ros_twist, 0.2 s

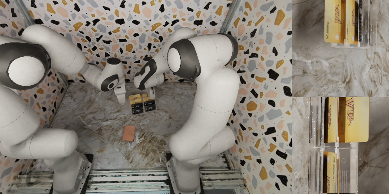R 453 -119 124, -8 -2 -100, 96 26 -8, 1. L 396 71 177, 7 1 -100, -96 -27 -7, 4. Camera -208 -72 868, 65 -3 -76, -2 -100 2

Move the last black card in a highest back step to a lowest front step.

right_twist: {linear: {x: 0.000, y: 0.000, z: 0.000}, angular: {x: 0.00, y: 0.00, z: 0.00}}
right_gripper: {position: 0.000}
left_twist: {linear: {x: 0.000, y: 0.000, z: 0.000}, angular: {x: 0.00, y: 0.00, z: 0.00}}
left_gripper: {position: 0.008}
